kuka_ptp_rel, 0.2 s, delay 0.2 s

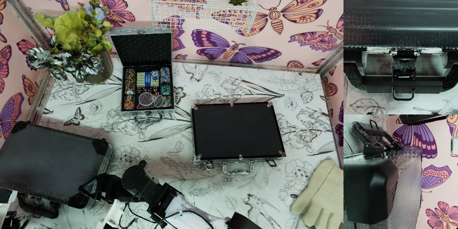R joints 62 120 65 37 -32 -96, 184 218 123, -8 96 -26, 6 27 96, 82. L joints 81 55 35 -68 27 88, 97 416 91, 47 -6 -88, -13 -99 0, 45. Camera 141 -17 775, 42 5 -91, 10 -100 -1

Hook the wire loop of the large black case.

R: PTP_REL {A1 -0.79, A2 -0.73, A3 -0.98, A4 -0.66, A5 -1.78, A6 -0.86}
R: GRIP(82.3)
L: PTP_REL {A1 0.06, A2 -0.06, A3 -0.02, A4 0.04, A5 0.07, A6 -0.14}
L: GRIP(44.1)
